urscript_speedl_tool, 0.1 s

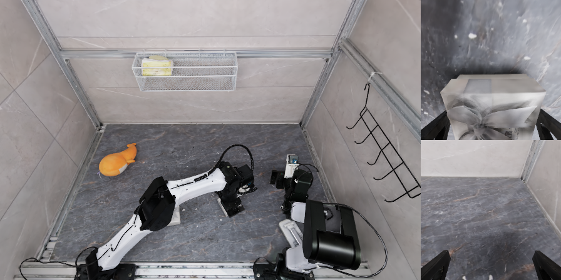R 317 775 501, 11 38 92, 99 -6 -9, 95. L 70 854 383, 5 100 2, 46 0 -89, 95. Camera 880, 0 76 65, 100 0 0

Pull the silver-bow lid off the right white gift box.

speedl(in_tool([0.000, 0.000, 0.000, 0.00, 0.00, 0.00]), a=5) # right
rq_move(0) # right
speedl(in_tool([-0.004, 0.003, 0.000, 0.00, 0.00, 0.00]), a=5) # left
rq_move(12) # left
